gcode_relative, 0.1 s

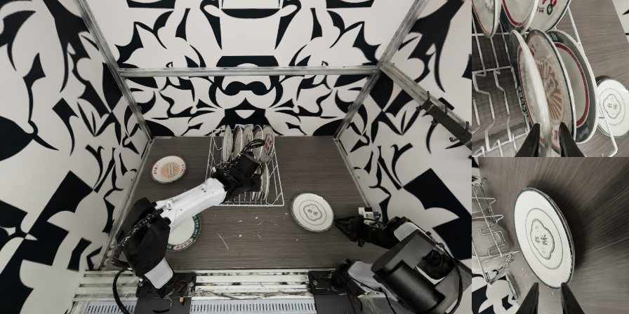R 191 -352 72, 56 50 -66, -49 -44 -75, 21. L 338 -22 154, 48 -46 -74, -29 -89 36, 18. Camera -53 68 803, 63 -1 -78, -1 -100 1

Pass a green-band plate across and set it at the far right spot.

T1 G91 G1 X0.2 Y0.4 Z0.1 A0.0 B0.0 C0.0 S22.0
T2 G91 G1 X0.0 Y0.0 Z0.0 A0.0 B0.0 C0.0 S17.8
